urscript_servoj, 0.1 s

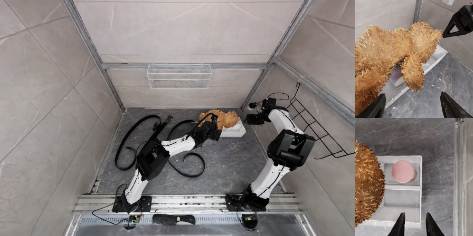R joints -21 116 102 -52 -12 -18, 465 -445 146, 44 7 -90, 1 -100 -7, 29. L joints -53 124 91 6 -5 -14, 387 -186 170, 61 -67 -44, -67 -72 18, 74. Camera -50 66 798, 65 -1 -76, -1 -100 0
servoj([-0.3582, 2.0276, 1.7763, -0.9150, -0.2163, -0.3197]) # right
rq_move(176) # right
servoj([-0.9254, 2.1558, 1.5965, 0.1038, -0.0807, -0.2380]) # left
rq_move(56) # left

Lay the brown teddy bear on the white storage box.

servoj([-0.3656, 2.0221, 1.7614, -0.9375, -0.1782, -0.3340]) # right
rq_move(173) # right
servoj([-0.9360, 2.1225, 1.5923, 0.0802, -0.0896, -0.2422]) # left
rq_move(55) # left
